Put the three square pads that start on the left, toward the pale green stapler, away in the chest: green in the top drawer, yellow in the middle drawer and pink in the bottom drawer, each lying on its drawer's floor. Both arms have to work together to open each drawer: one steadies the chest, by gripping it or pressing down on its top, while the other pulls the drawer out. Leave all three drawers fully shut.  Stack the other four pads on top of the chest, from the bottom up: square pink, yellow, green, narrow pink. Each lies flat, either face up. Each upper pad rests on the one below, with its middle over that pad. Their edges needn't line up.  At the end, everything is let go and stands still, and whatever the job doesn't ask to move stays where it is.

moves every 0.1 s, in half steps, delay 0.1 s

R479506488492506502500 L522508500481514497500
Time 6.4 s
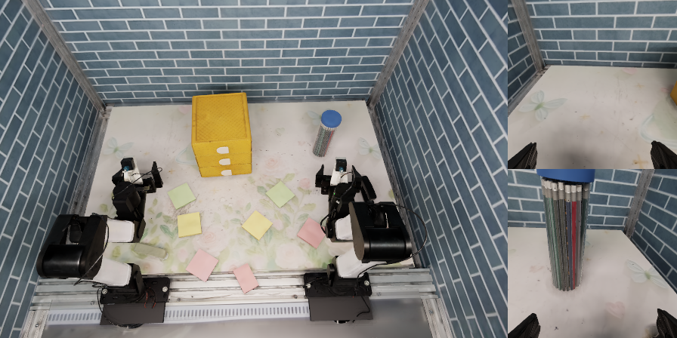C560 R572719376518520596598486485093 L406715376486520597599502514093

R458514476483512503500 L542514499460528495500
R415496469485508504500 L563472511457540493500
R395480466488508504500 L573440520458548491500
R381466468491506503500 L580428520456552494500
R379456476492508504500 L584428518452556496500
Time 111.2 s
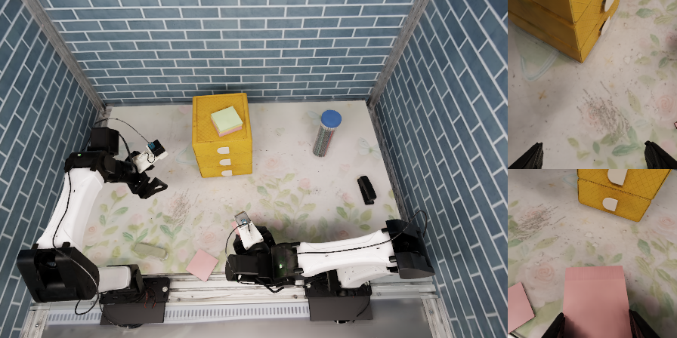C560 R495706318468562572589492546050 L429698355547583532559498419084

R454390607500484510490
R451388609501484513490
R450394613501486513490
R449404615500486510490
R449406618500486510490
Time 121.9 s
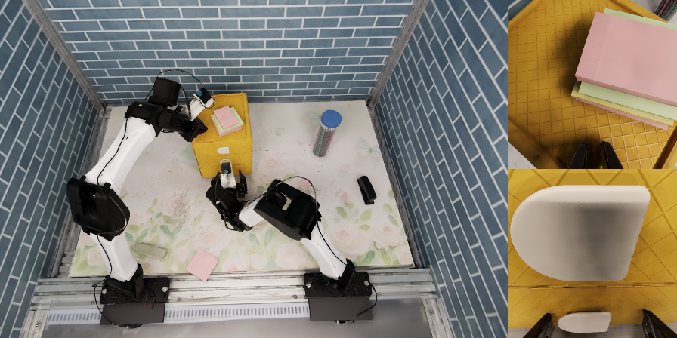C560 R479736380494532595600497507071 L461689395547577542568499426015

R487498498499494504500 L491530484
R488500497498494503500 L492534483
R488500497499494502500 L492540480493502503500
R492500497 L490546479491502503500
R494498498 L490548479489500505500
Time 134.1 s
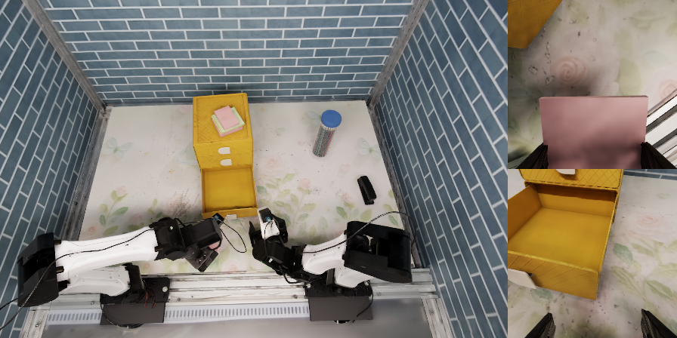C560 R507731334469542585594499534069 L462726310512597519573504432074

L569434638515578503490
L571446645515578503490
L573452646516578501490
R486504500506514502500 L572462647514576500490
R472508498509528504500 L570468646514574500490
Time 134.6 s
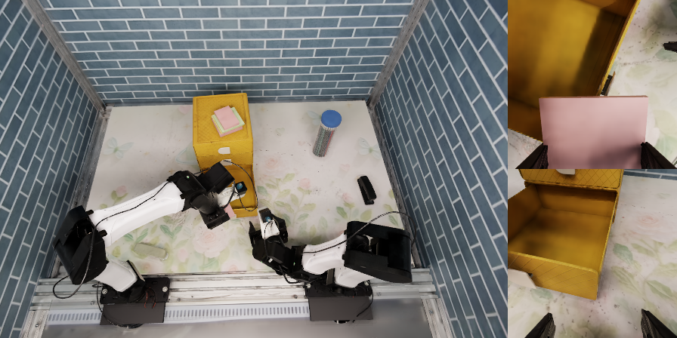C560 R506731334470542586594499534069 L473719340515597518540511409074

R432516493515536503500 L563482632516562498490
R410516487519540503500 L554494616514550497490
R400518495517536504500 L537492571511534495490
R408518503515530503500 L528482541509522494490
R461512508510522500500 L520474516507514493490
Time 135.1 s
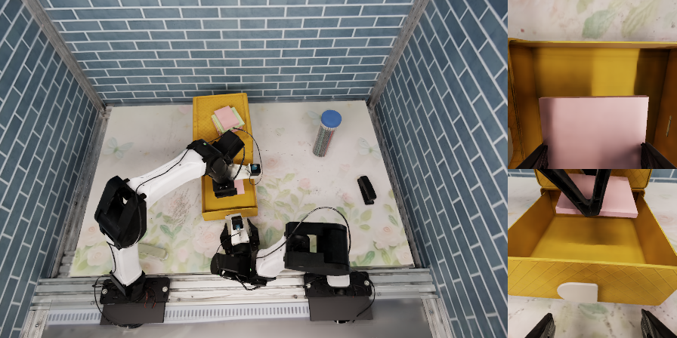C560 R485735333484535592599500517069 L481722361517597516512514402074

R499510504506514494500 L520468513508508491490
R524506500504506491500 L520470513507504490490
R521506497504504491500 L520472513507502490490
R516504498503502492500 L517474511506502492490
R514504497503500492500 L512482508504500493490
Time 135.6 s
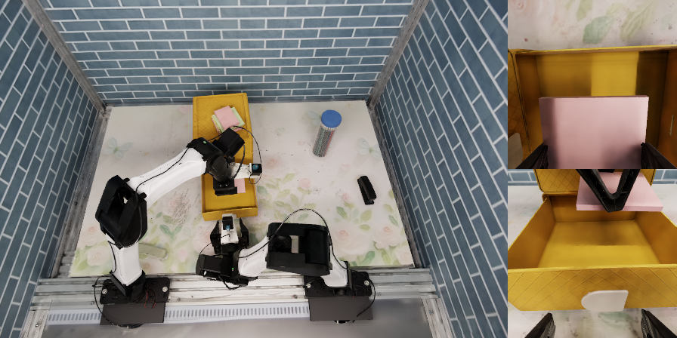C560 R481736334491532594600501510069 L482720362519597517507516402074

R511504498502500494500 L507490504
R509504497 L503494502
R507506497 L503494502
R506504499 L502494504
R503504499 L501496503
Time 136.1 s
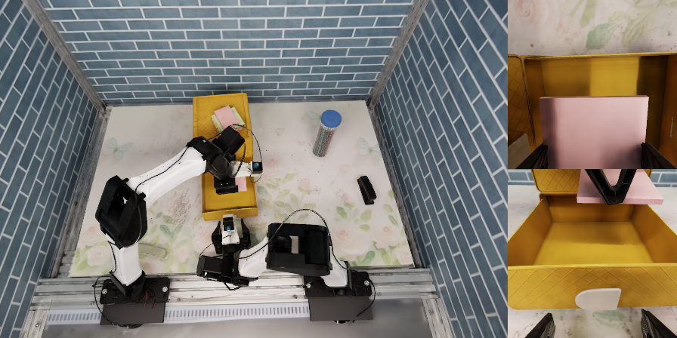C560 R482736334492531595600499509069 L483719363521596518507516402074

L501496503
hold
hold
hold
hold
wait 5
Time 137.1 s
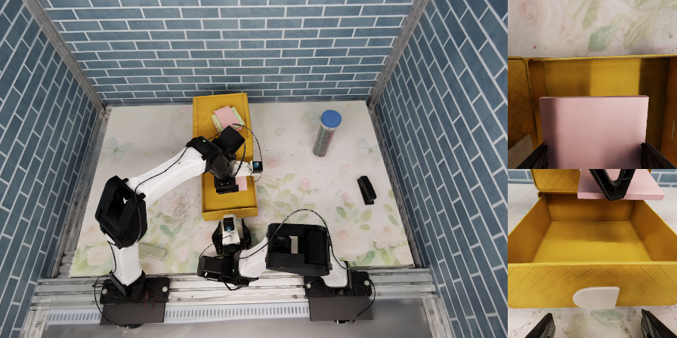C560 R482736334492532595600498509069 L484718363521596518507517402074

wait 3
L506520502
L513538506499498502490
L510568507
L504590505
L500598500497498505490
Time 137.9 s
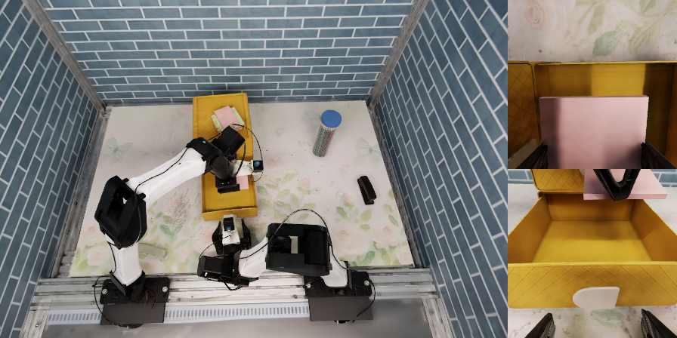C560 R482736334492532595600498509069 L485720364523595520509519402074

L502590504497498505490
L506576506
L507566507
L502564504
L500558500497500505490
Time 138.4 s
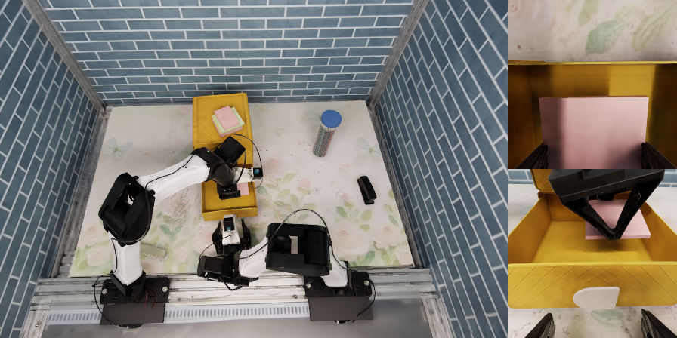C560 R482736334492532595600498509069 L485730364523595520510519402074

L498554499497500505490
L497552498496500507490
L497554498496500507490
L496558495496500507490
L494558494494500508490
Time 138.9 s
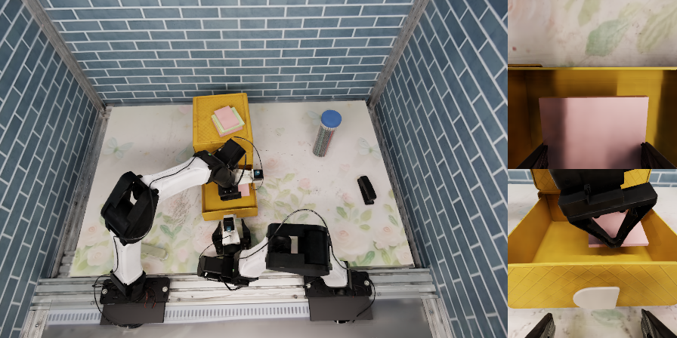C560 R482736334492532595600498509069 L485734365524595521510520402074

L494552494494500508490
L495544497496500507490
L494540494496500507490
L493538493494500508490
L493538493494500508490
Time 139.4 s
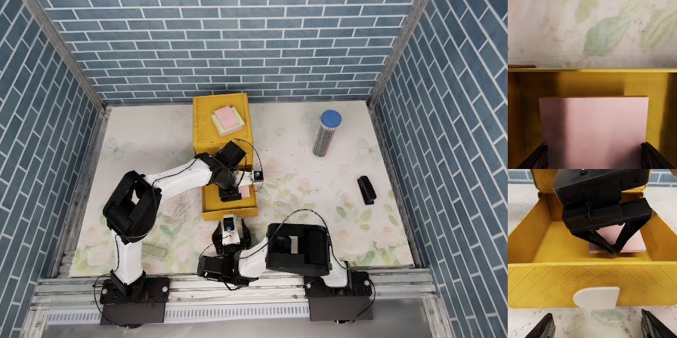C560 R482736334492532595600498509069 L485736365524595521510520402074

L493538493494500508490
L493532493496500507490
L494520494
L497508498
hold
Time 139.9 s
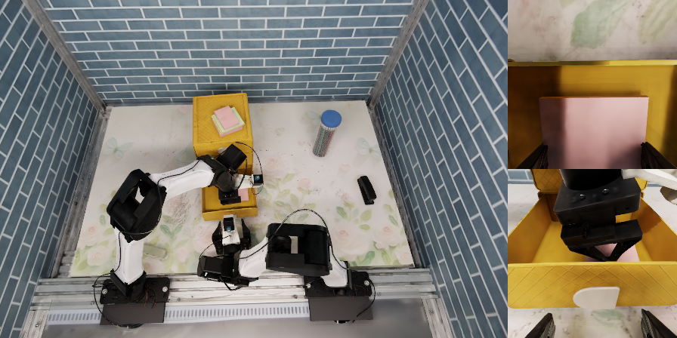C560 R482736334492532595600498509069 L484741364521596519509517402074

hold
hold
hold
hold
L500500500499500502514
L500500500500500500510
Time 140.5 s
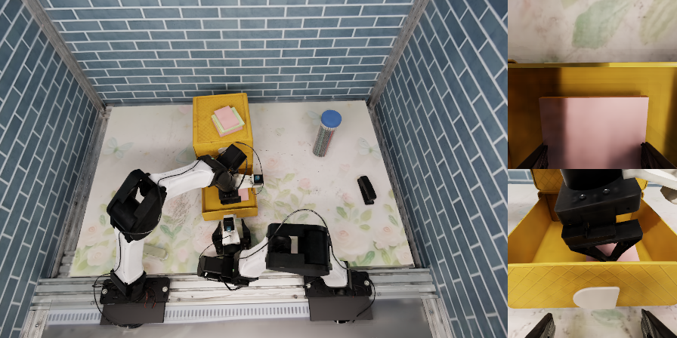C560 R482736334492532595600498509069 L484741364521596519509518402074

L500500500500500500509
hold
L494472491495500504500
L485448483490500508500
L488410485491500506500
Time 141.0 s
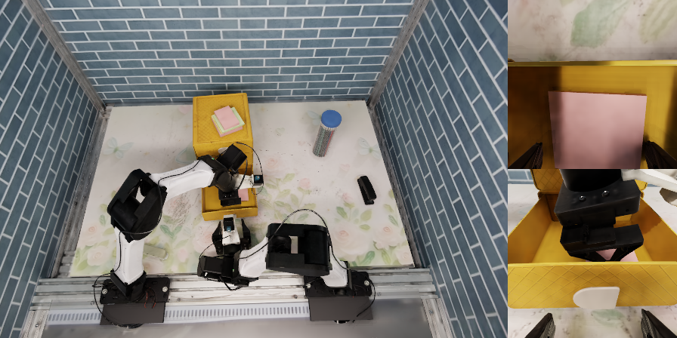C560 R482736334492532595600498509069 L484741364520596518509516402084

L492380490
L494362494502496494500
L493354496506492487500
L460368488506480477500
L432384483505472467500
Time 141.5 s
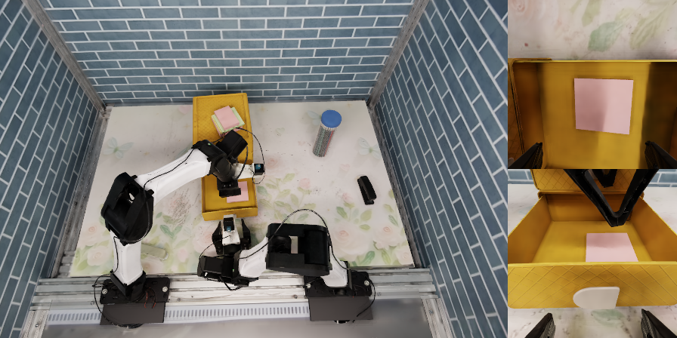C560 R482736334492532595600498509069 L484722364521596519511517402084

R488496521501496503500 L393416473501466462500
R475490544501492503500 L370440470500464461500
R472490573501492503500 L369460469498468460500
R474490599501494503500 L376470469497472457500
R478494608500492500500 L378476470497476457500
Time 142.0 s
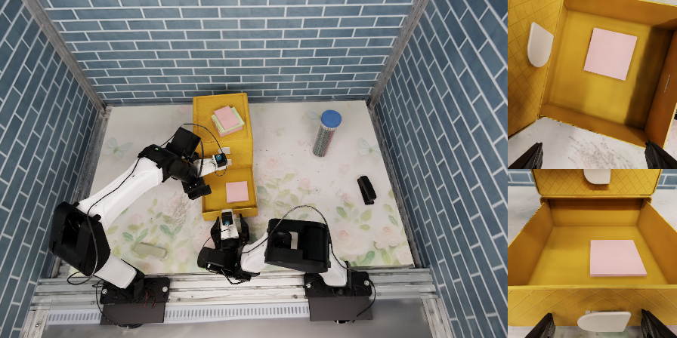C560 R480736340490531595599499511069 L459712359532592524537512408084

R479496609498492499500 L379480472500478457500
R478496608500492500500 L389482478502480465500
R471492611501492503500 L400486483503480471500
R469486610501494506500 L447484489503492481500
R472484609501494506500 L486486485505502486500
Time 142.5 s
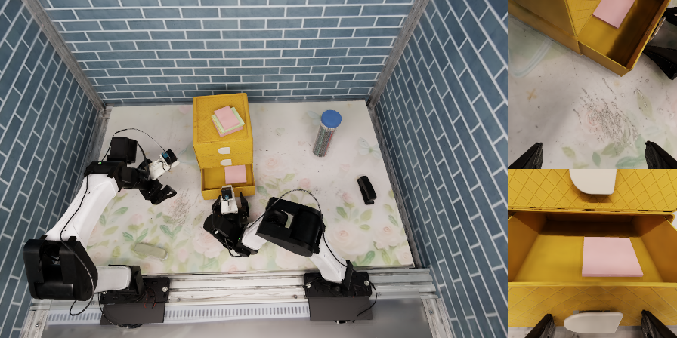C560 R480738361492533594599495510069 L430711356541586532562500421084

R476482592503496507500 L513484487504510491500
R479484578503496507500 L516484487504510491500
R481484557503496507500 L513484487504508493500
R483484546503496507500 L512486489504508493500
R485484540503496507500 L508488491503506495500
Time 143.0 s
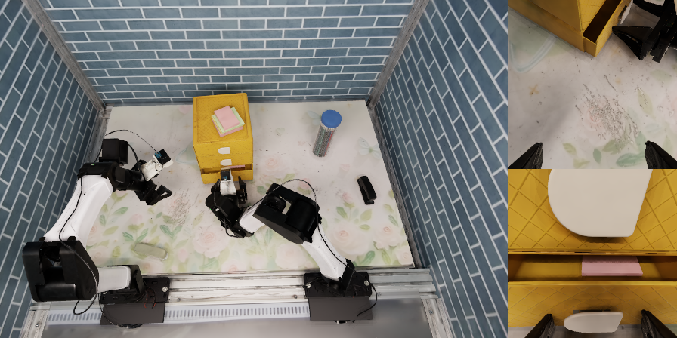C560 R479738375493534594599495509069 L429711355544584532561498421084

R486484542503498509500 L504494493
R486482534503498509500 L502498497
R488482525503498509500
R489482519504498508500
R489482517504498508500
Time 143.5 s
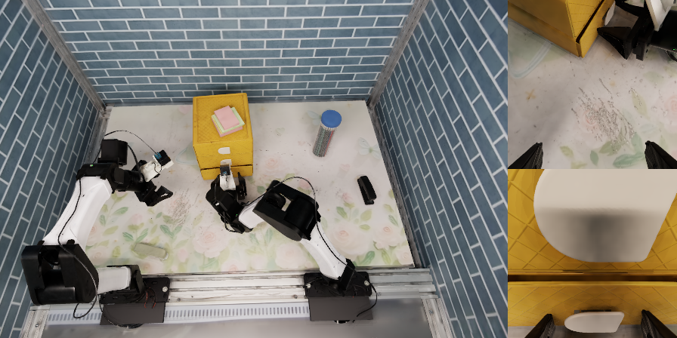C560 R479738379493534594599495509069 L431709354547583532559498419084

R489482517504498508500
R489484517503498509500
R492484516504500508500
R495488511503500507500
R497492505
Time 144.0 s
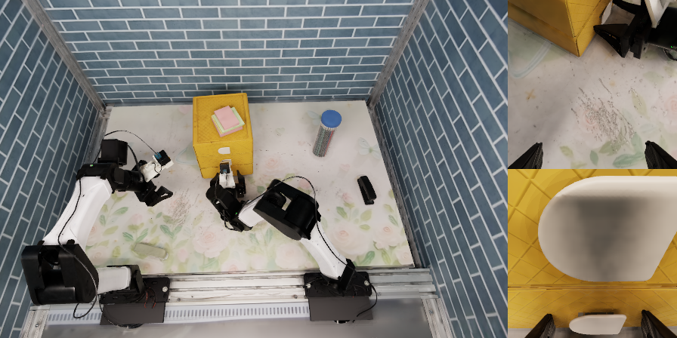C560 R478737381492533594599497510069 L431709354547583532559498419084

R499496502
R497496501
R497496501
R497496501
R499496502
R499496502
R497496501
R497496501
R499496502
R499496502
R499496502
R499496502
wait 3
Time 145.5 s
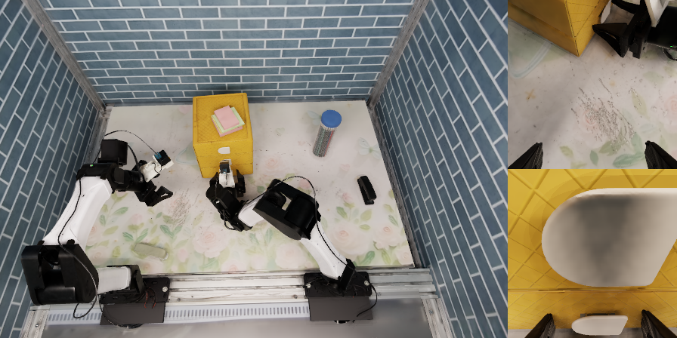C560 R477736381491532594599498510069 L431709354547583532559498419084

R506492480500502500500
R514488458500506500500
R519476426
R525464399499506494500
R518458394499502494500
R517462407500500493500
R525486442500504490500
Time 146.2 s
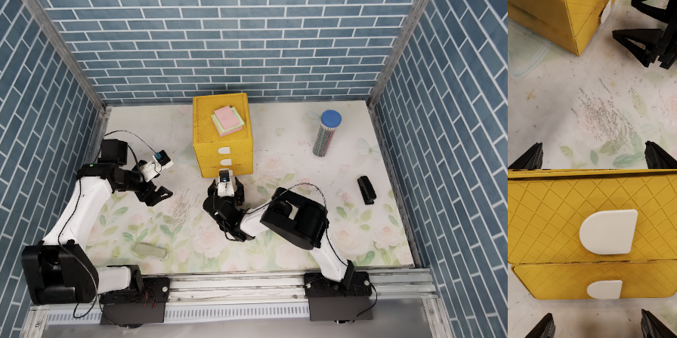C560 R476729369488531594599504512069 L431710354547583532559498419084

R531506465497506486500
R531514480497508483500
R530514481497506483500
R527512482497506486500
R526510484499504487500
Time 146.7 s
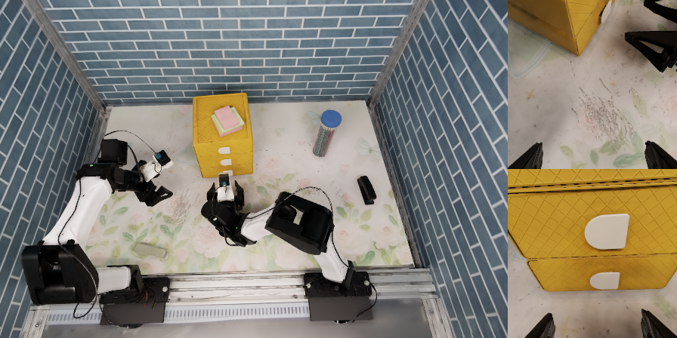C560 R477728365488531594599503511069 L430710354547583532559498419084

R520508485500504490500
R512502489500502493500
R506498494
R504498498
hold
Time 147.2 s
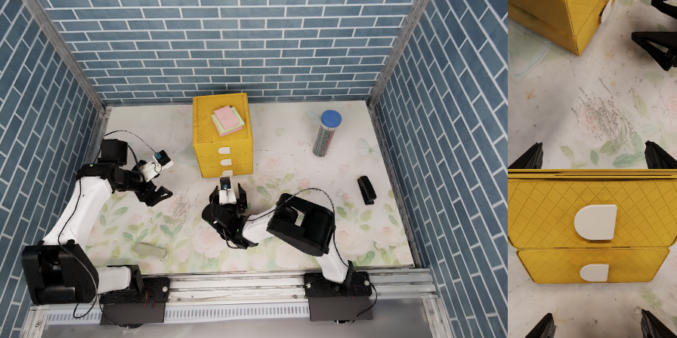C560 R479728363492532594600498509069 L430710354547583532559498419084

hold
hold
hold
hold
hold
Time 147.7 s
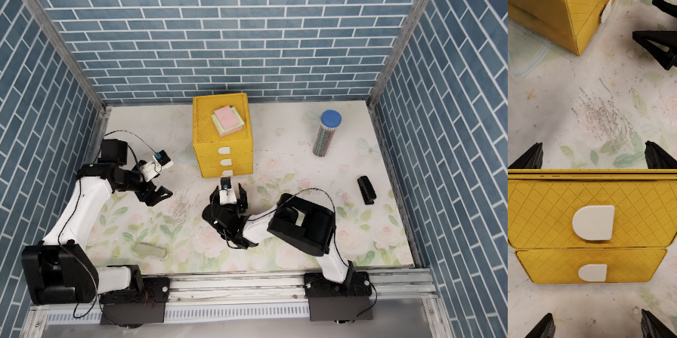C560 R480728363492532594600498509069 L430709354547583532559498419084

hold
hold
hold
hold
hold
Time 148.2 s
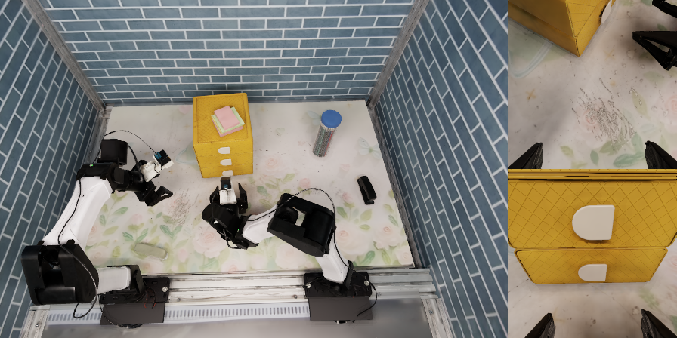C560 R480728363492532594600498509069 L430709354547583532559498419084

hold
hold
hold
hold
hold
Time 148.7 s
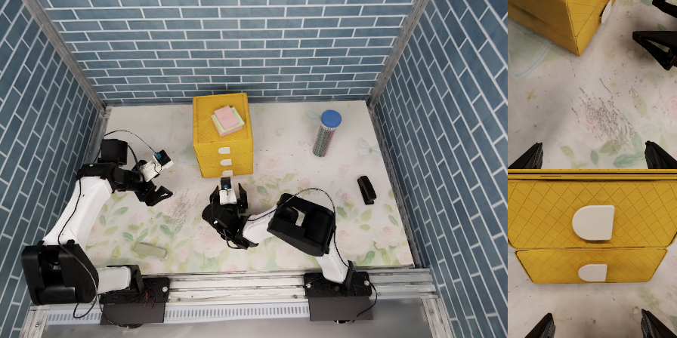C560 R480728363492532594600498509069 L430709354547583532559498419084

done
